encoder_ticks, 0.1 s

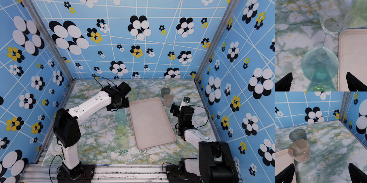R joints 1 75 22 32 12 7, 372 -336 137, 92 -20 -35, -23 -97 -3, 91. L joints -38 109 97 -63 -16 -48, 362 86 148, 35 8 -93, 21 -98 -1, 91. Camera -112 -50 876, 63 1 -77, 0 -100 -1
2056,2898,2302,2411,2185,2122,91,1617,3294,3152,1335,1860,1504,91

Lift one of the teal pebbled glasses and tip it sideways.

2064,2819,2350,2238,2089,2217,91,1630,3320,3096,1426,1862,1517,91
